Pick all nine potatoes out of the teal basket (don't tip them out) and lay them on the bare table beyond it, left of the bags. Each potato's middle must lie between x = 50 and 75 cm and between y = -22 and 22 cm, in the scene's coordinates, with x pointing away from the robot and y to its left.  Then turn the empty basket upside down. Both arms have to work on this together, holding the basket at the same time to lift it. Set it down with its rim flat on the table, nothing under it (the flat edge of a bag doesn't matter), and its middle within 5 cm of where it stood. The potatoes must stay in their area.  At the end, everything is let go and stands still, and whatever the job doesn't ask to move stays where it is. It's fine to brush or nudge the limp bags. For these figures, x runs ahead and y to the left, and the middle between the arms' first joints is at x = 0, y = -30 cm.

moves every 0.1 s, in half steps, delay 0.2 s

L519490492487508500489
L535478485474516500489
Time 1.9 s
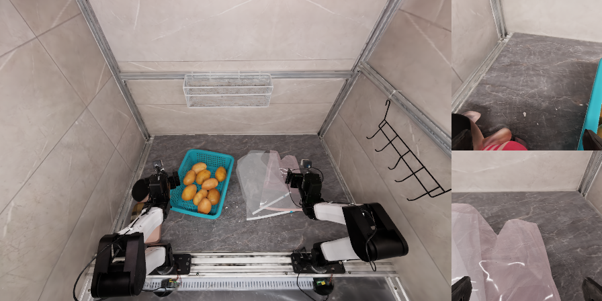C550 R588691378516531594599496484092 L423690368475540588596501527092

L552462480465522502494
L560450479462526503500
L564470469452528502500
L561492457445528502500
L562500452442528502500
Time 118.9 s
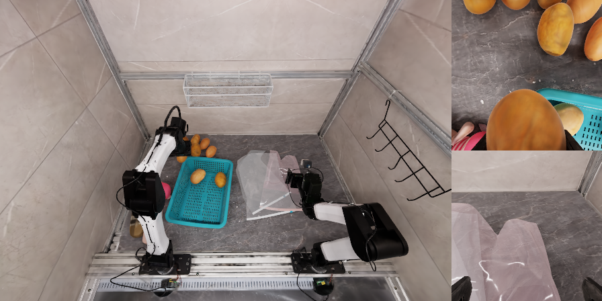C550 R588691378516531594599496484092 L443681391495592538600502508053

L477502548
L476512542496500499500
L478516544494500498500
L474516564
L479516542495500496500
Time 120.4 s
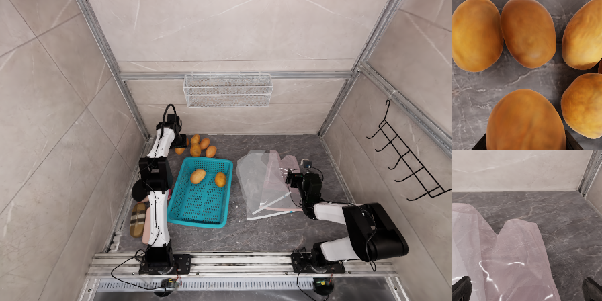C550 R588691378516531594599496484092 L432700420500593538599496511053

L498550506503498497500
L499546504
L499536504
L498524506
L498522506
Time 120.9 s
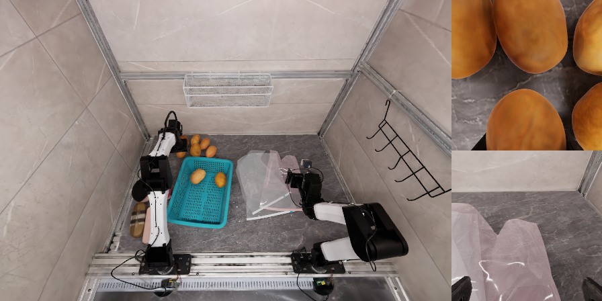C550 R588691378516531594599496484092 L432709421501592538599495511053

L499526502
L498528499
L498532496
L498528496
L498524493
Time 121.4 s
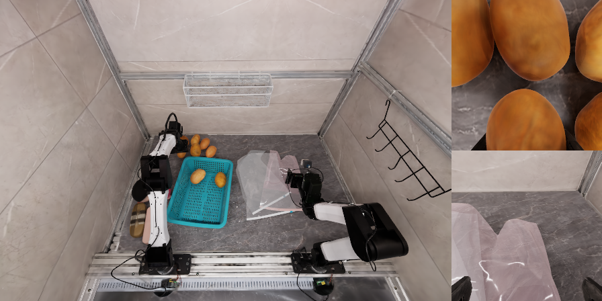C550 R588691378516531594599496484092 L432712422501591541599494511053

L497518495
L498516493
L498514493
L498514493
L498514493
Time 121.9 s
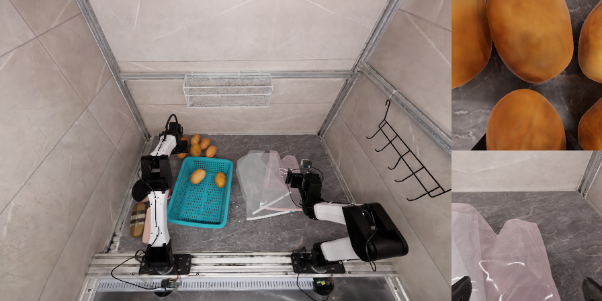C550 R588691378516531594599496484092 L432713422501591541599494511053

L499512494
L499508494
hold
hold
hold
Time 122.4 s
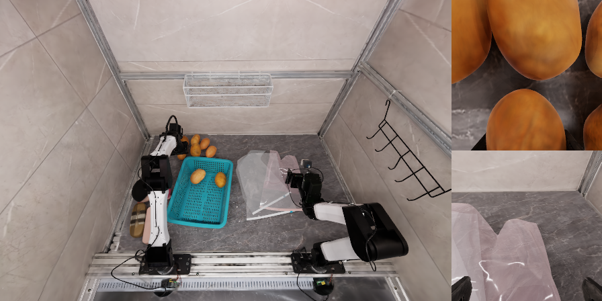C550 R588691378516531594599496484092 L432715422501592539599494512053

hold
L500498500500500500517
L500498500500500500517
L500498500500500500511
hold
hold
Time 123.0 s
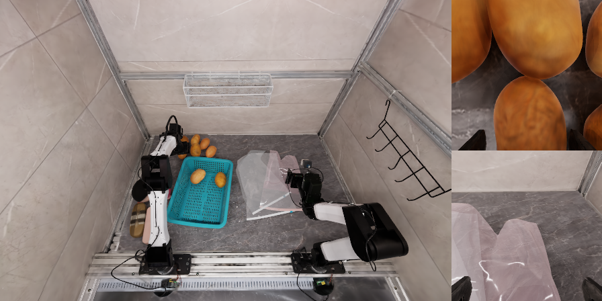C550 R588691378516531594599496484092 L432715421501592539599494512069

hold
L501472496
L501448493
L500402487502512507500
L501358486506524512500
L507328472509534518510
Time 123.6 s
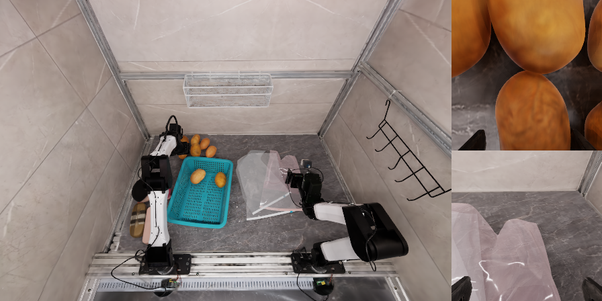C550 R588691378516531594599496484092 L432715420501593537599494512069

L507350472510528516510
L514346460511530519505
L526372449509530518500
L534394435508532519500
L546406424508534519500
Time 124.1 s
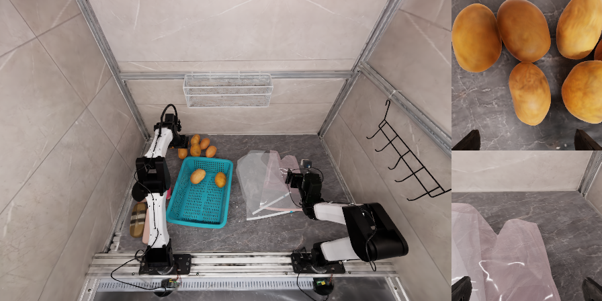C550 R588691378516531594599496484092 L431693416500592539600501497079

L551424421508534519500
L552438426511532519500
L551450431513530518500
L535456456514522514500
L534456461517522514500
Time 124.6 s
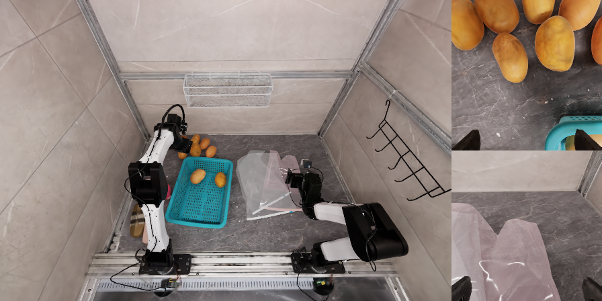C550 R588691378516531594599496484092 L439685401500593537598508480079

L537456458519524515500
L543462437515526517500
L540456457516522513500
L538456459518522512500
L536464455517522514500
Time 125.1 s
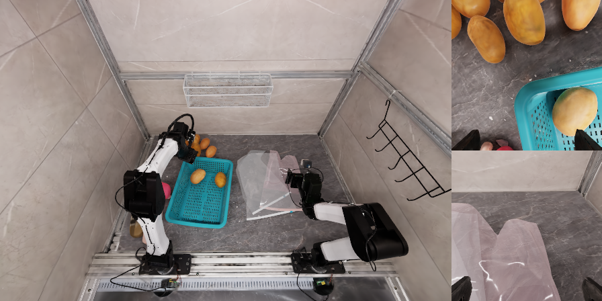C550 R588691378516531594599496484092 L447684387499593538592516464079

L539474439513524516500
L536470455514522511500
L530470465515518510500
L523474472515514510500
L520480472514514509500
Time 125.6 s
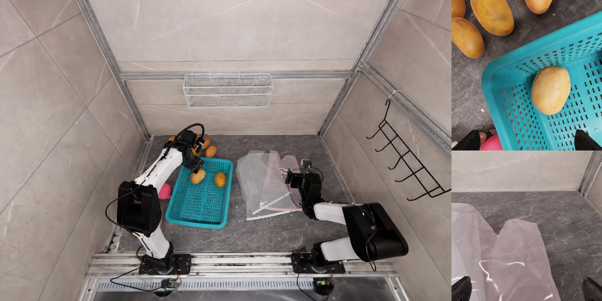C550 R588691378516531594599496484092 L453684378499592540586521454079

L520478475514514509500
L518474481513512506500
L514472486513510506500
L513474487512508504500
L513476487512508504500
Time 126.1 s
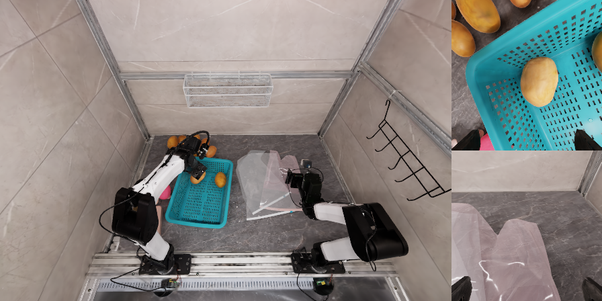C550 R588691378516531594599496484092 L456685372498591542582526449079

L511478486512508504500
L511478486512508504500
L509476492510506503500
L507474498512506502500
L504474501512504502500
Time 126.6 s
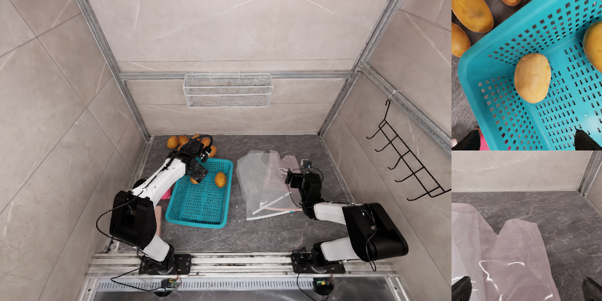C550 R588691378516531594599496484092 L458685369497591542579528446079

L503474500512504502500
L503474500510504500500
L503474500510504500500
L504476501510502500500
L503486503507502501500
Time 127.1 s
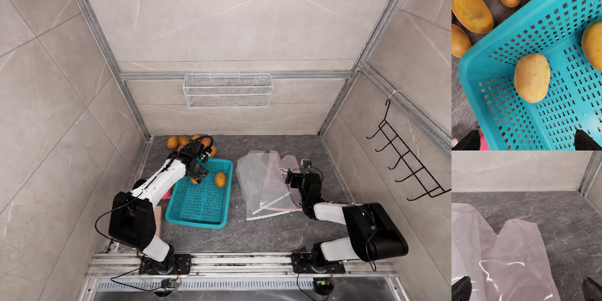C550 R588691378516531594599496484092 L458684369497590544579529446079

L502496501
hold
hold
hold
hold
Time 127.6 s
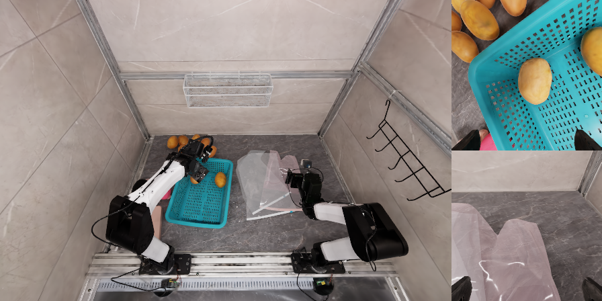C550 R588691378516531594599496484092 L458682369498588547578531446079

L499532507
L500560513
L499586517
L502568520
L503568531
L503570538
L501580540
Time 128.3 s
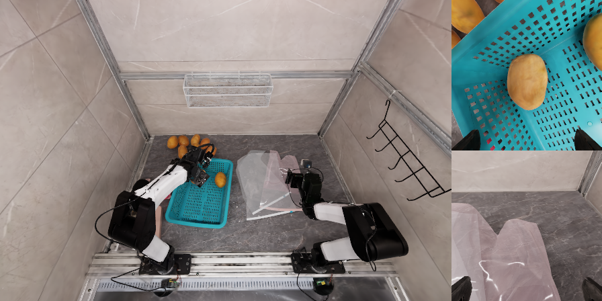C550 R588691378516531594599496484092 L458694370497589546577531445079

L498572532
L499558533
L501544537
L501542534
L499544527
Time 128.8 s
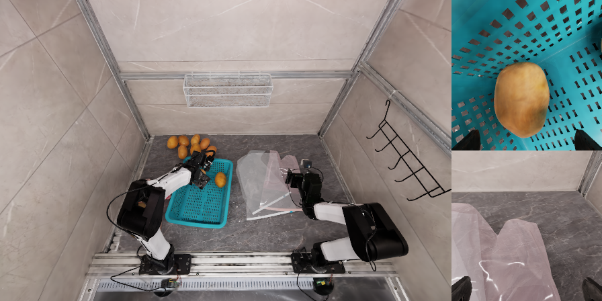C550 R588691378516531594599496484092 L458705374496588547577532445079

L498540522
L499536517
L499534514
L498534512
L497534510
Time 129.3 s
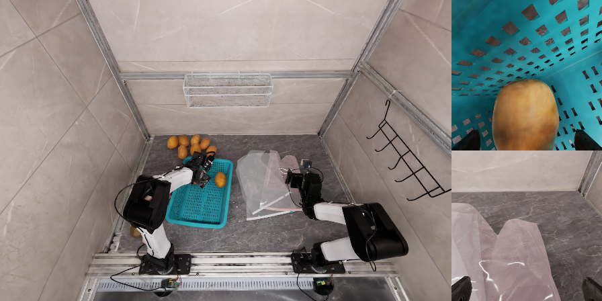C550 R588691378516531594599496484092 L458710379496587549578533446079

L498534509494500498500
L498530506494500498500
L499524504494500498495
L499518504495500496495
L499516504497500497492
